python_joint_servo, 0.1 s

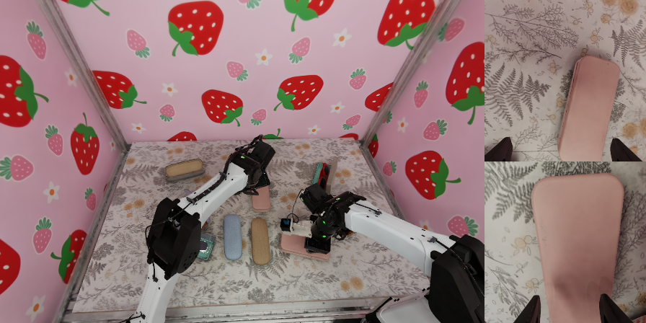R joints 28 90 59 -56 -2 -45, 235 -174 66, 3 7 -100, 95 -31 1, 49. L joints -38 127 115 -54 -15 -49, 441 18 120, 47 -4 -88, 21 -97 15, 82. Camera -43 74 805, 65 -4 -76, -4 -100 2
right.servo_j([0.495, 1.562, 1.025, -0.983, -0.037, -0.782])
right.gripper.move(0.049)
left.servo_j([-0.671, 2.218, 2.015, -0.937, -0.263, -0.858])
left.gripper.move(0.082)

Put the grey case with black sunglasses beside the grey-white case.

right.servo_j([0.449, 1.575, 1.013, -0.914, -0.119, -0.873])
right.gripper.move(0.088)
left.servo_j([-0.632, 2.095, 1.838, -0.901, -0.215, -1.019])
left.gripper.move(0.073)
